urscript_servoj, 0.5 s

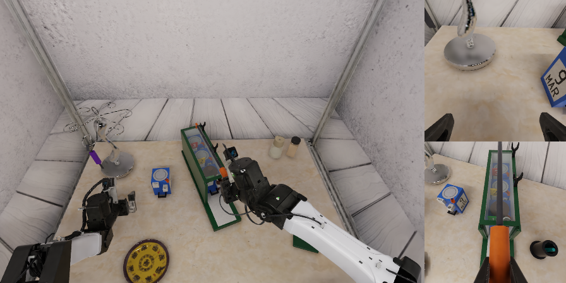R joints 42 80 75 -35 15 13, 332 -70 266, 73 30 -61, 37 -93 -1, 20. L joints 4 88 26 35 2 0, 395 328 85, 90 3 -44, 4 -100 2, 94. Camera -75 5 863, 69 -4 -72, -4 -100 2
servoj([0.7285, 1.4024, 1.3127, -0.6058, 0.2692, 0.2268]) # right
rq_move(202) # right
servoj([0.0711, 1.5343, 0.4621, 0.6147, 0.0323, -0.0052]) # left
rq_move(1) # left

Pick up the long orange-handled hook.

servoj([1.0570, 1.0783, 1.1611, -0.9596, 0.5920, 0.5849]) # right
rq_move(255) # right
